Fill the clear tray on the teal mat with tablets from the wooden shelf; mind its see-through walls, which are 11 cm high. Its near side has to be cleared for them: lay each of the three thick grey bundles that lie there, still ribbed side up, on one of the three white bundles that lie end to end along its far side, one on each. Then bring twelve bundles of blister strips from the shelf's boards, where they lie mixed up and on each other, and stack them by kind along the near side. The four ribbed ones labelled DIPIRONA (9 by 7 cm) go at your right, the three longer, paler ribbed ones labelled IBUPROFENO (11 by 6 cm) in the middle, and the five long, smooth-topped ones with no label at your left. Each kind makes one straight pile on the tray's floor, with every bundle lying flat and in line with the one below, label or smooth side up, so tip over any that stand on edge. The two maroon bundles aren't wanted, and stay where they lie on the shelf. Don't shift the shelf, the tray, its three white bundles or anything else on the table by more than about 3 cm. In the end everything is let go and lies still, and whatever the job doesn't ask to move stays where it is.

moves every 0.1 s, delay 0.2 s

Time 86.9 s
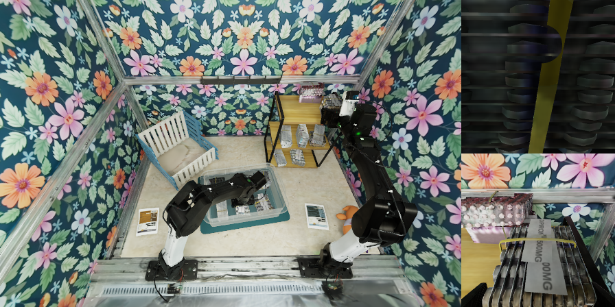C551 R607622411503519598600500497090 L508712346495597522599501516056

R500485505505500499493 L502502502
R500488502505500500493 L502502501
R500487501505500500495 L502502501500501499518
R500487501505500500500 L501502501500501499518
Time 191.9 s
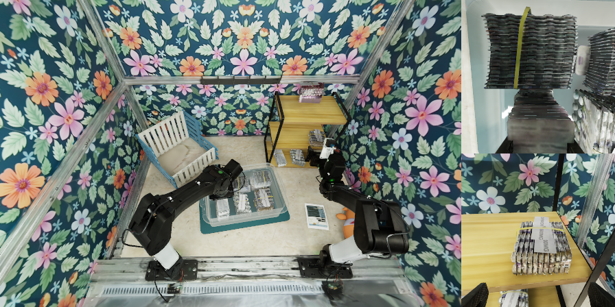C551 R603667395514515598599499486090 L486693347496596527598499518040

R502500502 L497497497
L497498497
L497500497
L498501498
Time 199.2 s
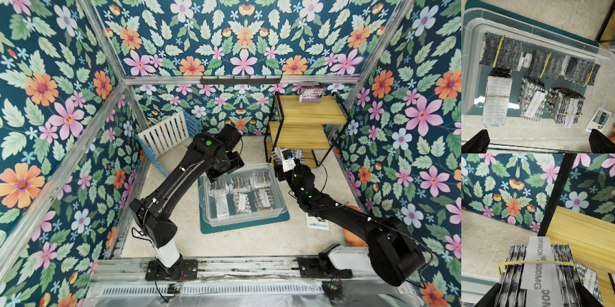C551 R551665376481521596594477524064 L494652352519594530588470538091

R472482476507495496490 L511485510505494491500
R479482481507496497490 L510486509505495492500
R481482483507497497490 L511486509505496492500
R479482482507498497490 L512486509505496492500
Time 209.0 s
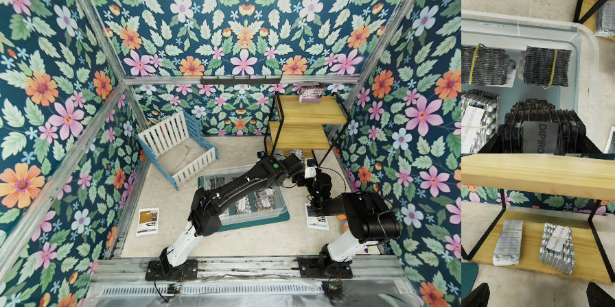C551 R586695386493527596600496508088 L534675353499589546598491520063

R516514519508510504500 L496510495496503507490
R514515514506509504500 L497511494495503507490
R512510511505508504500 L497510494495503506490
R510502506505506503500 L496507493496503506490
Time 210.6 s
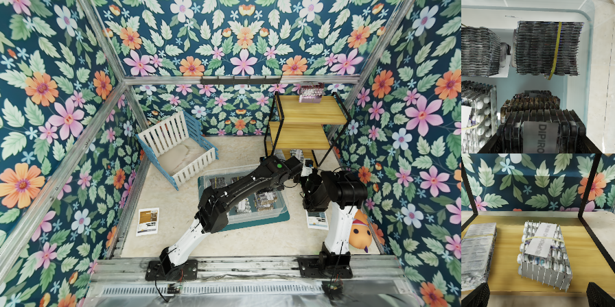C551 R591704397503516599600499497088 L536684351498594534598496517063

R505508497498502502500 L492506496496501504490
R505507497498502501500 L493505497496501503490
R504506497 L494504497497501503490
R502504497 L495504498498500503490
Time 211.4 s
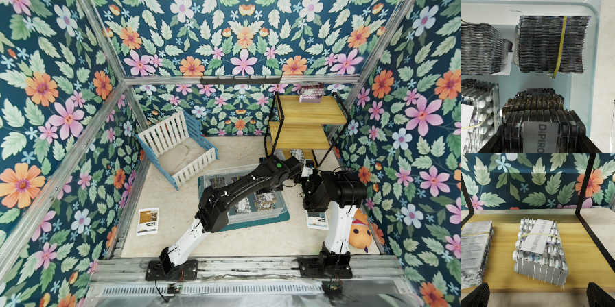C551 R592706396505517598600500495088 L535685351496595531599498516063

hold
hold
hold
hold
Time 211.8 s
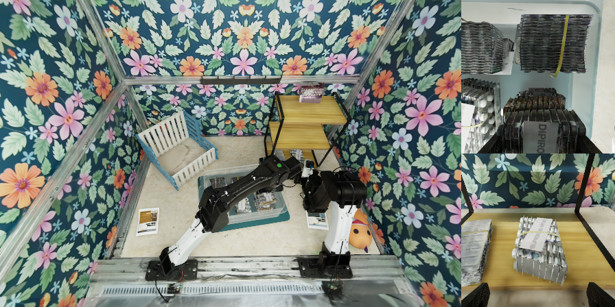C551 R592706396505518598600500495088 L534685351496595530599499516063

hold
R498501505501501500500 L500504500498500499490
R496503510502502500500 L500508500496500499490
R498506519 L500509500495500499490
R499505526 L500511500494501499490
R499501521 L500510499496501499490
R499500519 L501508499497501500490
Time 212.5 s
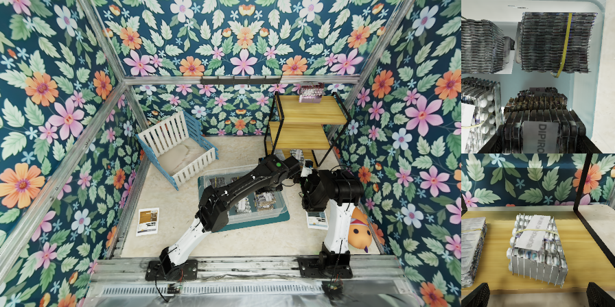C551 R593708400507517598600500493088 L534686351496596527599499517063

R500503517 L501508499
R499504518 L501507499
R499506516 L501507499
R499507513497499501500 L501507499
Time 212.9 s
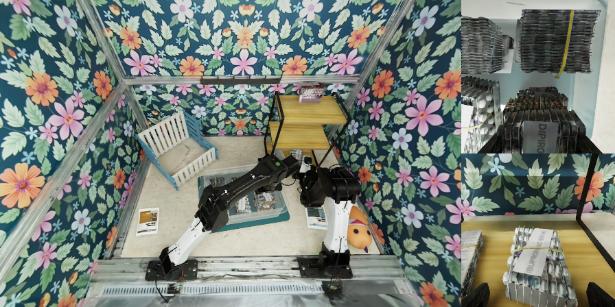C551 R593707406507513599600500493088 L534686351497596526599499517063

R499507511497499500500 L501507499
R499507511497499500500 L501507499497501500490
R500507511 L501507499
R500508508497499500487 L501506499
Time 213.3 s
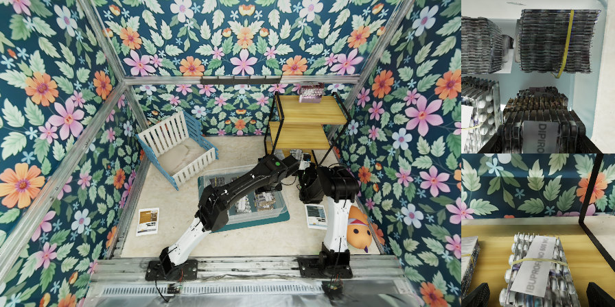C551 R593707409507514599600500493088 L534687351497597526599498517063

R500509505497499500487 L501505498
R499509503498499500492 L501505498499500501517
R499507503 L500504498499500501517
R499504503 L500504498499500501512
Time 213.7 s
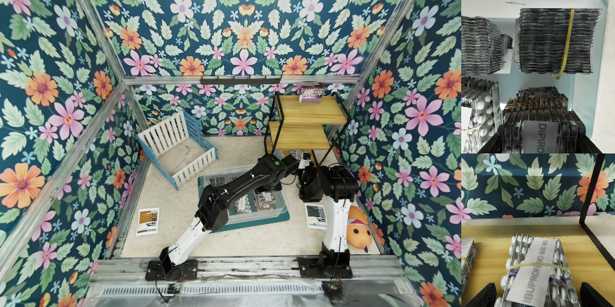C551 R593708411508515599600500492076 L534687351498597525599498516066

R499501503 L501495500
R499500504 L502483502503499496500
R499500504 L502481503504499495500
R499500503 L502481503504499495500
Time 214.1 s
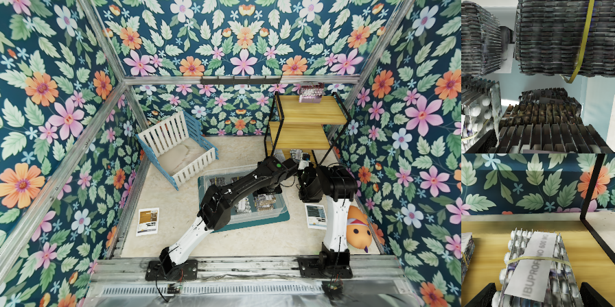C551 R593709411508515598600500492076 L533693350493598521599504516078

R499502501 L502481503504499495500
R499503500 L502483503503499496500
R499503500 L502488502503499497500
R499502500 L502494502
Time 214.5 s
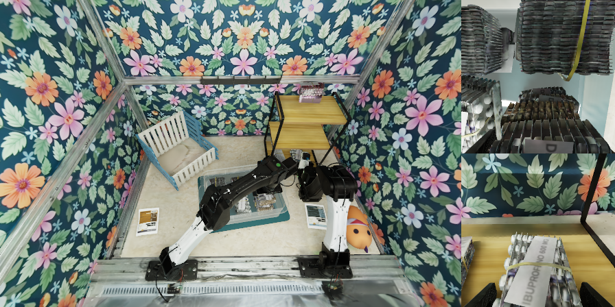C551 R593709411507515599600500493076 L533690350495597522599501516078

hold
hold
hold
hold
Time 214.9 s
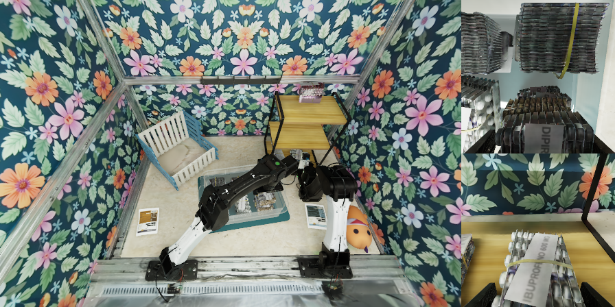C551 R593710411507516598600500493076 L534688351497597523599499517078

R499499500500500500466 L500492500506500501500
R500499500500500500466 L501483500511501502500
R500500500500500500482 L501475499515501503500
R500500500500500500486 L501471499517501503500
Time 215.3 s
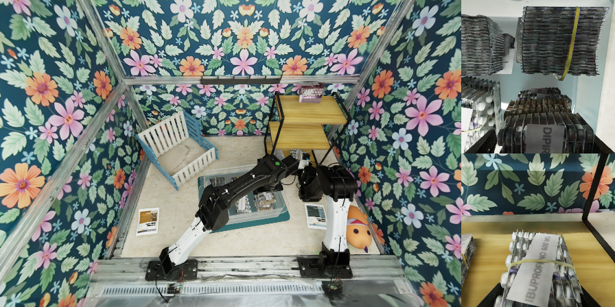C551 R593710411507516599600500493057 L534687351495596527599500517078

R500500500500500500486 L499471501518500503500
R500499500500500500486 L497472504518499503500
L496473505517498503500
L496476506517498504500
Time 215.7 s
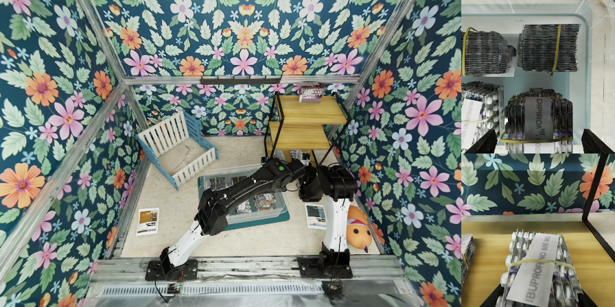C551 R593710411507516599600500493057 L535678350494590543599499515078

L493475506516498502500
L489470505517497501500
R499493494 L483466506514496498509
R498486488 L481467509511494495509
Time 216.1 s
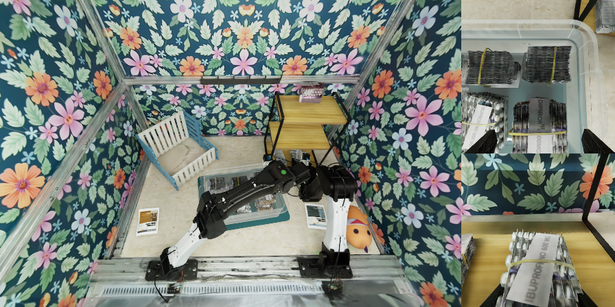C551 R593710411507516599600500493057 L533671350491583555599500516078

R494477477498498500490 L481475509506494494505
R490467470498496499490 L481483508502494494500
R490465475499495499490 L485491507500495495500
R486460477501493498490 L487494506499496495500
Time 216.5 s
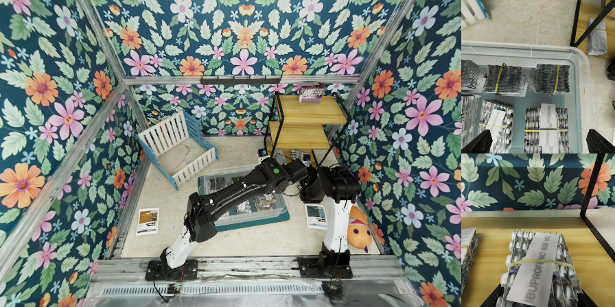C551 R593708405506521597600500494057 L527660351494578562598492520087

R482461475501491497490 L488496503497496494500
R479463470499490497490 L488496502495497493500
R476462469499489496490 L488495502494497492500
R475462469499489496490 L488496502494497492500
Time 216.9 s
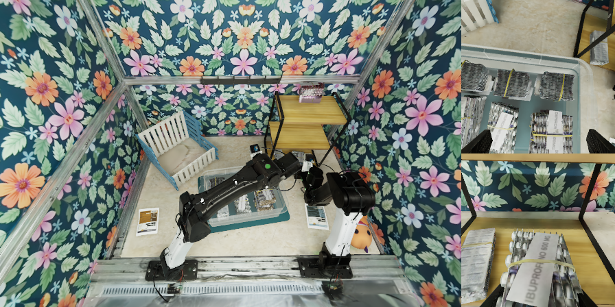C551 R590698397501524597600498499057 L522656352495579562596487525087

R475466468498489495490 L488498501493497492500
R480477475498491496490 L492502499494499494500
R479481475498491495490 L493502499493499493500
R477482473497491495490 L493501499493499493500
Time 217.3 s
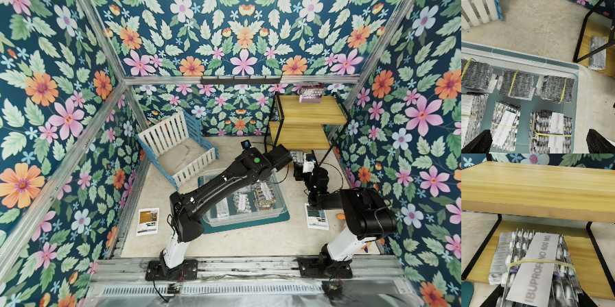C551 R583686388492524597599495509057 L517652353498581559594481530087

R473477468497491494490 L491499501493498491500
R478477476500492495490 L493501501494499493500
R477480477501493495490 L493501500494500493500
R476486476499494494490 L495501500493500492500
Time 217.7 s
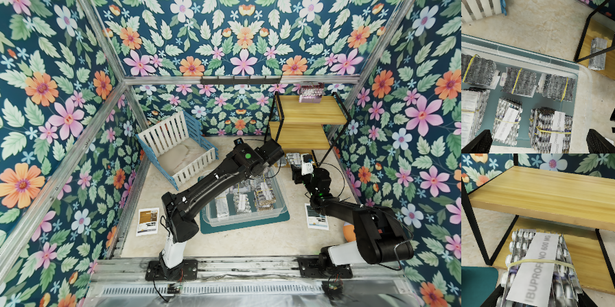C551 R576679381485526595598492518057 L513650353502584555591476533087

R470483472500493493490 L493501501493500491500
R478481478502495494490 L496501501494500492500
R479482480503496494490 L496502501494500492500
R476485481503497494490 L498501501494501492500
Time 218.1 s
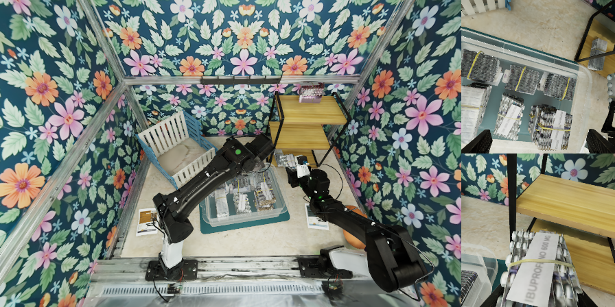C551 R566674373477528593595487527056 L508649354506586551588472537087

R469481479505496494490 L496502502494500491500
R477479484506497495490 L498502502495501492500
R479477486508499496490 L499502501495502492500
R476477487509499496490 L500502501495502492500
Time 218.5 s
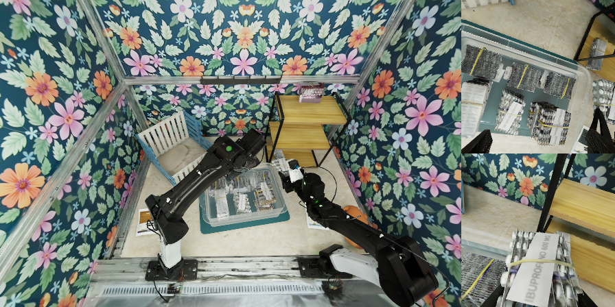C551 R556674367472531591592482535056 L505647354510587548586468540087

R467473484510497496490 L498503502495502491500
R475473489510498498490 L500503502496502493500
R477471491511500498490 L502503502496503493500
R474470490512500498490 L504503503497503492500
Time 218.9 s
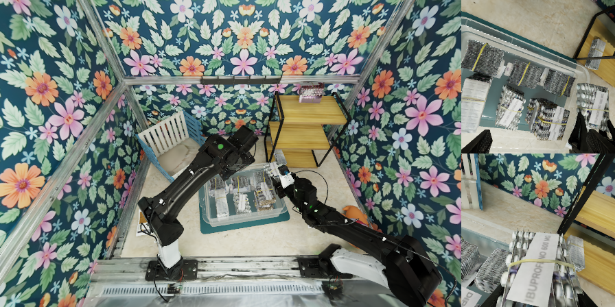C551 R545673361468531589588475541056 L502647354515588545582464544087

R465469487512498498490 L502505503496503492500
R473472492511499500490 L503504503497503493500
R475471494511500501490 L506504503498504493500
R472470493512500501490 L508506503498504494500
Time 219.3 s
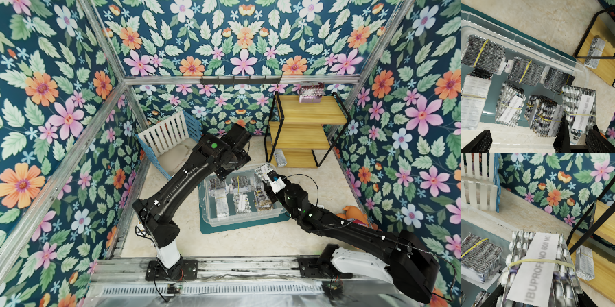C551 R535671355464529589583467545056 L500647354520589542580461546087

R464469489513499502490 L507509504498503494500
R470469492512499503490 L507507505499503495500
R477469495512501504490 L509508505500503496500
R482469497511502505490 L512508504501504496500
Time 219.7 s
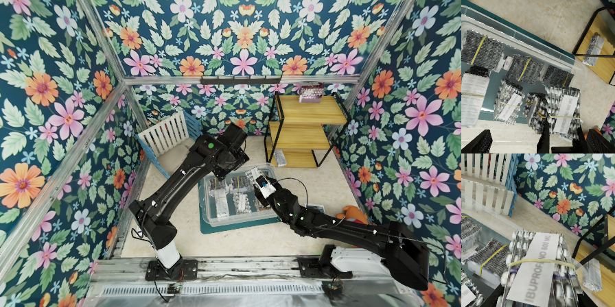C551 R524670351461527588579461547056 L499649354523589540579459546087

R481470496510501505490 L512509504501503497500
R483472496509500505490 L512508504500503497500
R486473498508501506490 L512506505501503497500
R488475498508501506490 L511507504500503497500
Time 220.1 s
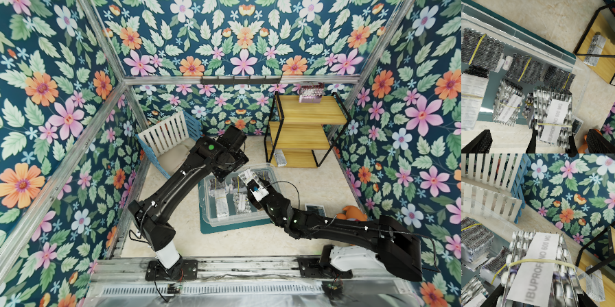C551 R519668349460523589577456546056 L500651354523589540578458546087

R489475499507501506490 L511508503500503498500
R490476499507501506490 L511507502500503498500
R490475499506501507490 L511506502500503498500
R489476498506500507490 L511507502500503498500
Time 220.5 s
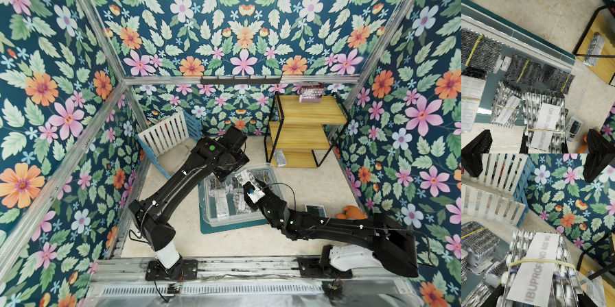C551 R516668348460522589576454546056 L501651355524588541578458546087

R492477499506501507490 L510506502500503498500
R494477500505501507490 L510506502500503498500
R497478501505501507490 L509505502500503498500
R497478501505501507490 L509504501500502498500
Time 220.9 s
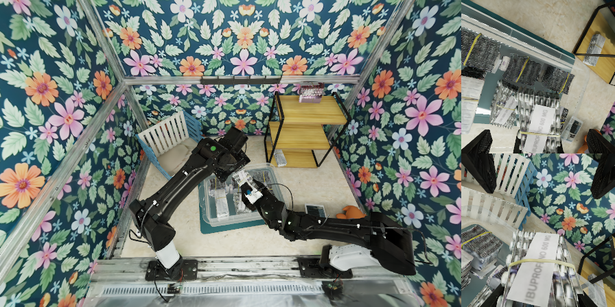C551 R514667347459520589576454546056 L501652355524588541578458546087

R497479500505501506490 L509504501500502498500
R498479501505501506490 L508504501500502498500
R498481500504501506490 L507504502
R499486501503501505490 L505503501
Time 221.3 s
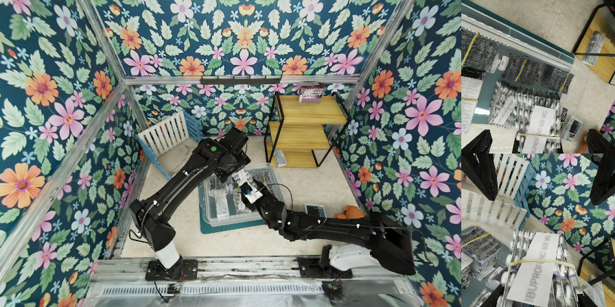C551 R513665347459518589577454545056 L502653355525588541578457545087

R500491500501500503490 L504501501
R500496500 L502501500
R500498499
hold
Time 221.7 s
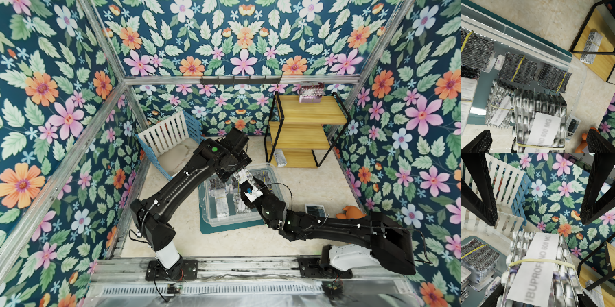C551 R513662348459514590579456543056 L503653355526587541578456544087

hold
L507515502
L514528503
L514528503
R500502500 L513520506
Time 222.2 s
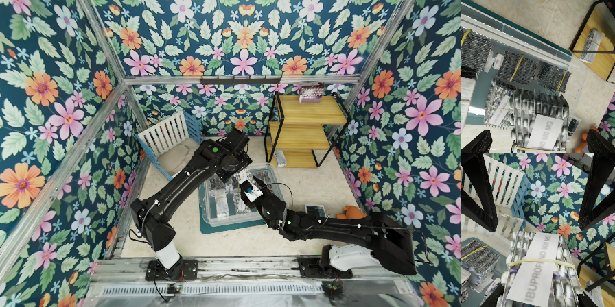C551 R513661347459514590579456543056 L505657355526588539579457544087

R500503500 L511514510502498498500
R500502500 L507512509
L504510506
L503506505501498500460
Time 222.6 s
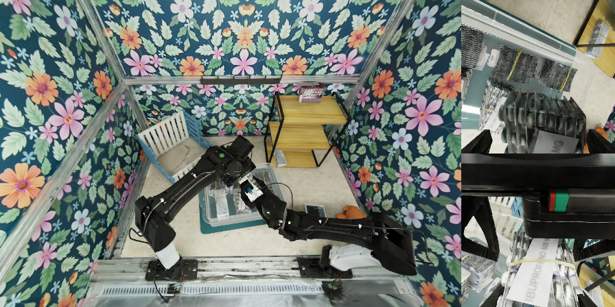C551 R513662347459514590579456543056 L508662355528588539579456542087

L502506504500498501460
L500506504500498501478
L500505504500498501490
L500505503500498501490
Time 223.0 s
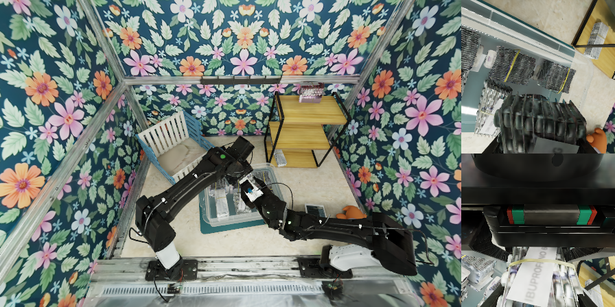C551 R513662347459515590579456543056 L509662355528587540579455542056

L500505503500498501490
R499500500501500500526 L500504503
R499500499501500500526 L500504503
R499500499501500500518 L499503502
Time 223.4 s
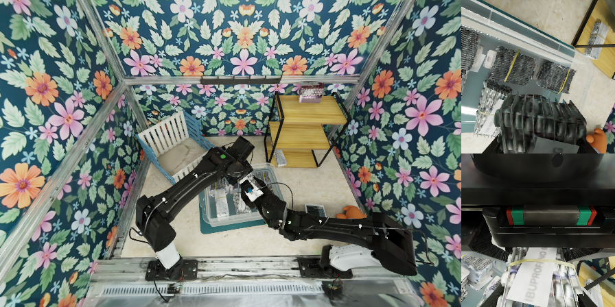C551 R513662348459515590579456543062 L509663356528587540579456543056

R499502499 L499497500
R500503499 L499492499
R500504500 L500491499
R508504487 L496491504
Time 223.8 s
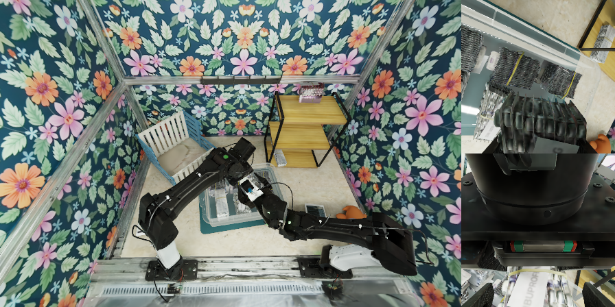C551 R513661347458513590579457543080 L509666356525588539579458545056

R515504474 L492491510
R517505475 L492491510
R531512487497502498500 L496492512500501499490
R541520501495504498500 L501493512500503500490
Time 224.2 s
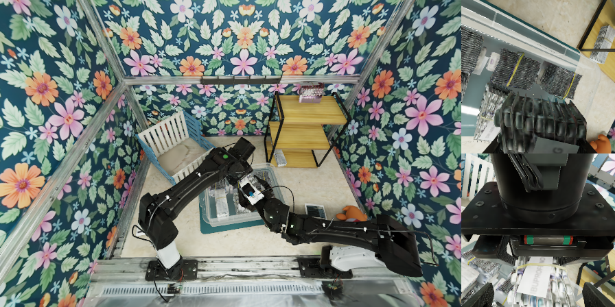C551 R514658340455510589579458545080 L507666358524588540579458545056

R543526503494503497500 L504495511499504501490
R542525509493502499500 L502504506497504504490
R539525512493499500500 L500509502495505505490
R540527516492498500500 L500509499495505506490
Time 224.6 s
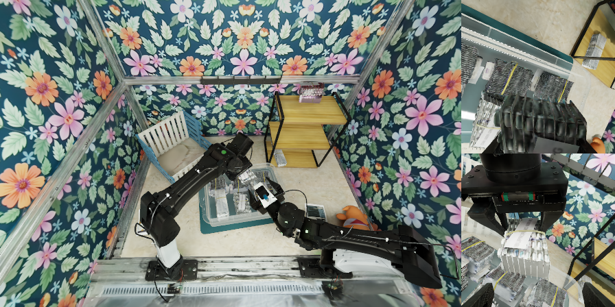C551 R526658341459510591582461542080 L508663362525587542579457544056

R527526510492497499500 L499506499496505505490
R522526510491495500495 L500506497496506505490
R522528512490494501495 L500507495495506506490
R532530518490496502500 L500508493495507507490
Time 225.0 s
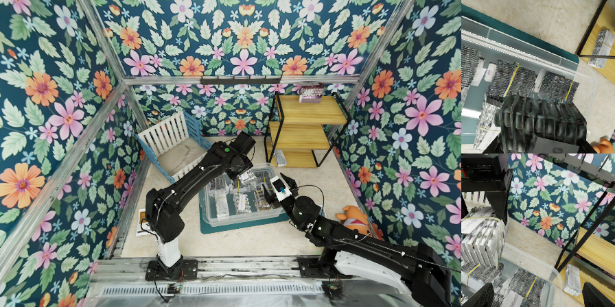C551 R538659347460510591584464541079 L508665362523589539582461542056

R523527512490496501500 L500508494496506506490
R518527510490494503500 L499509491495507507490
R518527512490493504500 L500509490495507508490
R528528519489496505500 L500511489495508509490
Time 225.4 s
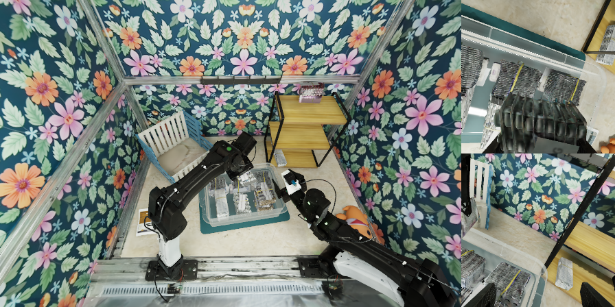C551 R549662354460513591585469542076 L508667361520591536585466540056

R519525513491496504500 L499510490496506508490
R514523512491494506500 L498510489496506508490
R516520515493494507500 L497510489496506508490
R526522522492497508500 L497512488496507510490
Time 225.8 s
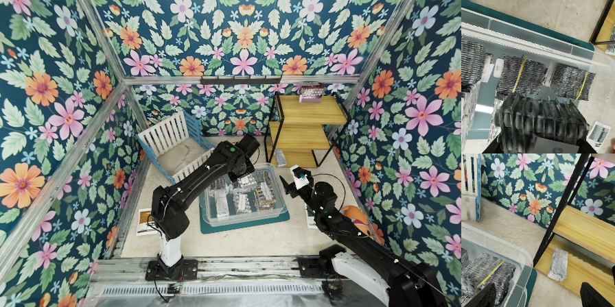C551 R558667360461518590587474543076 L509669359517593532589471536056

R519517516494498507500 L497512490496506509490
R514512516496497508500 L496513490496507509490
R514509520497498508500 L496514489496507509490
R523513527497500508500 L496515487495507510490
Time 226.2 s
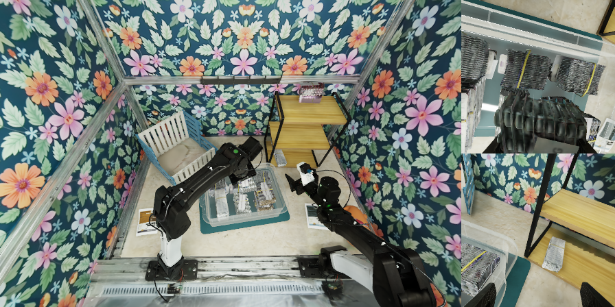C551 R567673367461522589588481543076 L510671356514594530592477532056

R518510521497500507500 L495515487495506510490
R514512521499500507500 L494518487495506511490
R512515523499501508500 L493519487495506511490
R516523529498503508500 L493521485495507512490
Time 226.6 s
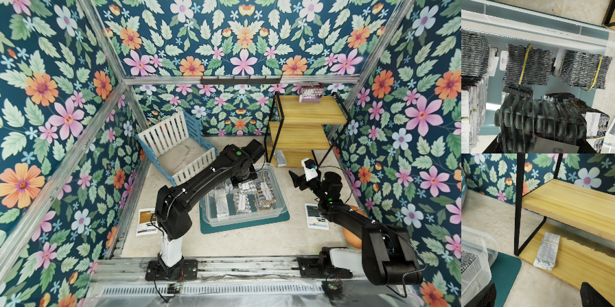C551 R574678375462524590590487541076 L511672354511595528594481528056

R515518523498504507500 L493520487495506511490
R509518523500505506500 L493520488495505511490
R503520524501506506500 L492521488495505510490
R503530528500508506500 L492523487495505511490
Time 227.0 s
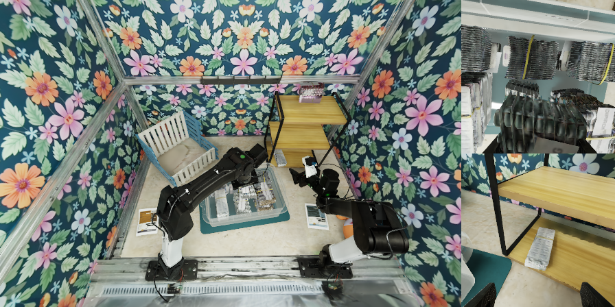C551 R578685383464524590592493539076 L511675351507596527596487523056

R503526521499507506500 L492520489495505510490
R499522519500507505500 L494519491496505508490
R496519517502508504500 L494520492497504508490
R493523517501507504500 L494521492497504508490
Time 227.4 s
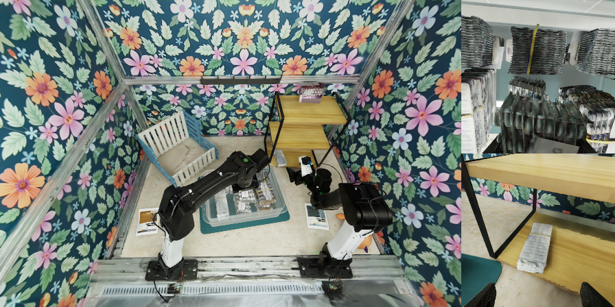C551 R578694390468524591594497534076 L511679348503597525598492520056

R495525513499507504500 L496517494497503507490
R500519510499507504500 L496514496498503505490
R500514507500506503500 L495517497498502505490
R499515503499504503500 L495519497498502505490
